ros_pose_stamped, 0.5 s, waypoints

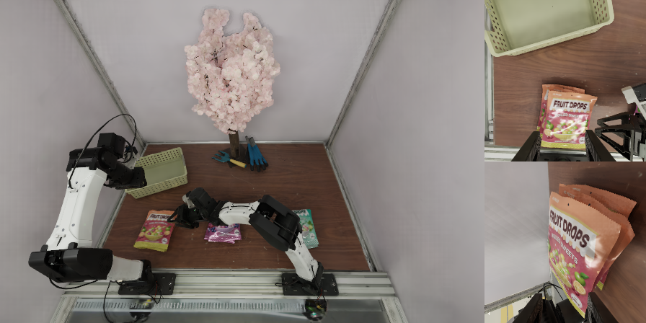R 204 225 101, -9 89 -44, 1 -44 -90, 44. L 280 329 267, 32 2 -95, 8 -100 0, 41. Camera -125 -71 871, 65 2 -76, 1 -100 -2
right_pose: {position: {x: 0.2044, y: 0.2253, z: 0.1007}, orientation: {x: -0.849, y: -0.030, z: 0.034, w: 0.526}}
right_gripper: {position: 0.0438}
left_pose: {position: {x: 0.2802, y: 0.3293, z: 0.2669}, orientation: {x: -0.986, y: -0.040, z: -0.160, w: 0.005}}
left_gripper: {position: 0.0413}

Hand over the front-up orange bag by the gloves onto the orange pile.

right_pose: {position: {x: 0.2074, y: 0.2041, z: 0.2126}, orientation: {x: -0.844, y: -0.033, z: 0.034, w: 0.534}}
right_gripper: {position: 0.0501}
left_pose: {position: {x: 0.2801, y: 0.3284, z: 0.2670}, orientation: {x: -0.986, y: -0.038, z: -0.162, w: 0.005}}
left_gripper: {position: 0.0416}
